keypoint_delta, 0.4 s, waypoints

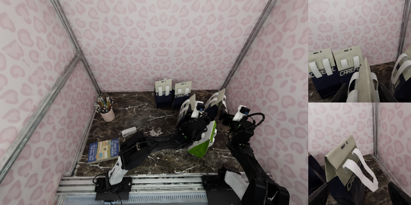R 456 640 451, 17 8 98, 97 14 -18, 89. L 224 587 447, 17 0 99, 98 6 -17, 46. Camera 877, -1 77 63, 100 1 0

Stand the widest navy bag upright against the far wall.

R500500500 L509528518501509498511503500
